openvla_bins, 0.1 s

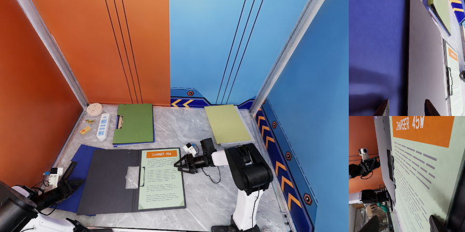R 21 260 828, -94 29 20, 34 60 73, 55. L -445 317 763, 54 -16 83, 65 -54 -53, 38. Camera 835, 1 -65 -76

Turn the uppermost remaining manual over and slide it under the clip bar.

127 127 127 129 127 129 152 128 128 128 128 128 128 106
